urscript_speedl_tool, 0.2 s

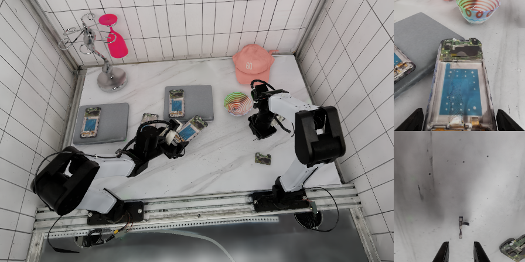R 242 865 445, 1 100 -4, 48 -4 -88, 24. L -81 828 418, 62 50 60, 70 0 -72, 73. Camera 901, -1 88 48, 100 1 0

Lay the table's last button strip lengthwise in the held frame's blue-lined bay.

speedl(in_tool([0.000, 0.004, 0.024, 0.03, -0.01, 0.02]), a=5) # right
rq_move(192) # right
speedl(in_tool([0.000, 0.000, 0.000, 0.00, 0.00, 0.00]), a=5) # left
rq_move(167) # left
